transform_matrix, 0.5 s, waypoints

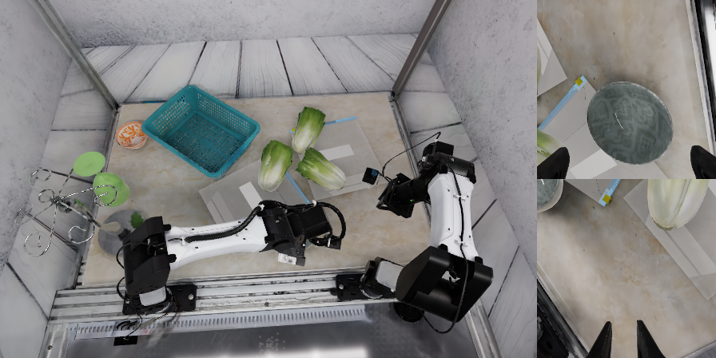R 201 -336 164, 16 29 -94, 87 -49 0, 23. L 133 -101 124, 25 -29 -92, -92 23 -32, 96. Camera -96 2 912, 46 -3 -89, -6 -100 0
right matrix: 0.468 0.869 0.161 0.201 0.819 -0.495 0.291 -0.336 0.333 -0.004 -0.943 0.164; gripper: 0.023
left matrix: -0.303 -0.919 0.252 0.133 -0.929 0.226 -0.294 -0.101 0.214 -0.323 -0.922 0.124; gripper: 0.096

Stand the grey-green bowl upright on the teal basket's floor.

right matrix: 0.467 0.869 0.161 0.201 0.819 -0.494 0.293 -0.336 0.334 -0.005 -0.943 0.164; gripper: 0.024
left matrix: -0.248 -0.938 0.240 0.098 -0.941 0.175 -0.288 -0.069 0.228 -0.298 -0.927 0.105
